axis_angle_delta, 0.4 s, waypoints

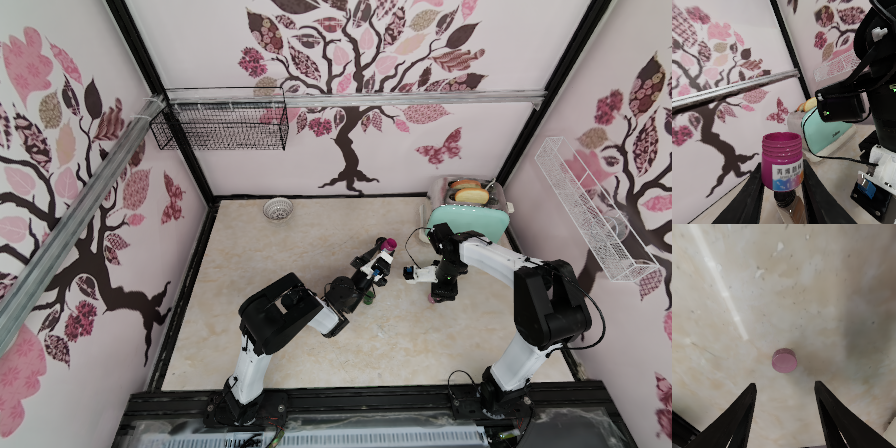R 291 -236 55, 0 0 -100, 98 -22 0, 61. L 340 -63 214, 74 -63 24, -52 -77 -37, 32. Camera -125 74 890, 64 -1 -77, -2 -100 -1

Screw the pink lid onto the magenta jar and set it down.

right position: 0.4 0.2 -3.1; rotation: -0.56 0.75 0.36 0.3; gripper: 6.2
left gripper: 2.0
